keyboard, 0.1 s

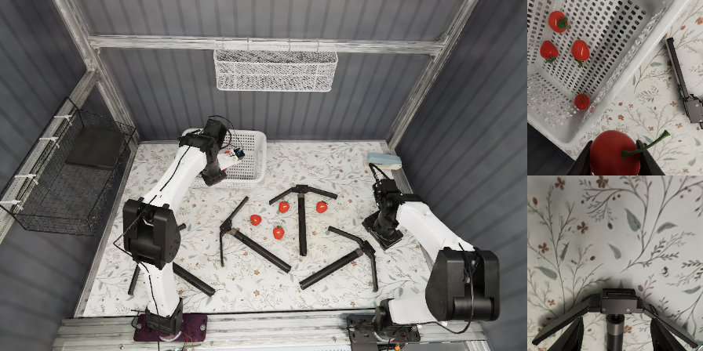R 390 827 375, 15 99 7, 48 -1 -88, 58. L -155 733 548, -7 94 33, 52 32 -80, 36. Camera 912, 2 80 60, 100 -2 0

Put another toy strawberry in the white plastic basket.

L> a8 r2 w28 i3 q4 x5
